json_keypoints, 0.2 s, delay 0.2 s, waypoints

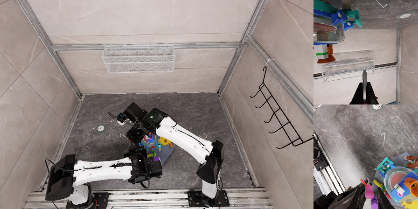R 234 68 242, 15 45 -88, 85 -52 -12, 24. L 220 70 199, 92 25 -31, -24 97 6, 5. Camera -104 -50 896, 64 0 -77, -2 -100 -1
{"right": {"points": [215.7, 13.9, 347.7, 214.8, 79.3, 244.7, 252.2, 56.4, 239.3]}, "left": {"points": [110.2, 39.7, 235.4, 217.4, 81.8, 199.5, 223.4, 57.9, 198.0]}}

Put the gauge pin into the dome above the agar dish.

{"right": {"points": [216.2, 14.3, 346.0, 224.5, 73.4, 241.4, 242.5, 62.3, 238.7]}, "left": {"points": [111.3, 40.3, 236.3, 219.0, 80.3, 200.2, 224.0, 60.9, 199.1]}}
